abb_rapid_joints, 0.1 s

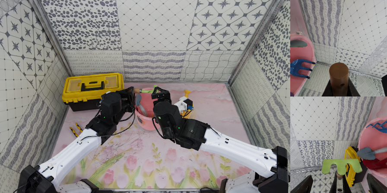R joints 61 85 81 -18 51 100, 315 -1 355, 96 15 -25, -23 -14 -96, 92. L joints -32 71 57 6 -10 -102, 386 113 319, 92 -35 -18, 24 12 96, 22. Camera -108 56 889, 63 0 -78, 0 -100 0
T_ROB_R: MoveAbsJ [60.6,85.0,81.3,-18.2,50.7,100.0], vmax, fine, tool0;
T_ROB_R: g_MoveTo 92.1;
T_ROB_L: MoveAbsJ [-31.7,71.0,56.6,5.6,-9.9,-101.5], vmax, fine, tool0;
T_ROB_L: g_MoveTo 22.0;

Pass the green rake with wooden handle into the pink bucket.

T_ROB_R: MoveAbsJ [57.7,87.5,82.2,-14.0,46.5,97.3], vmax, fine, tool0;
T_ROB_R: g_MoveTo 93.2;
T_ROB_L: MoveAbsJ [-31.7,71.0,56.6,5.3,-9.9,-101.5], vmax, fine, tool0;
T_ROB_L: g_MoveTo 0.0;
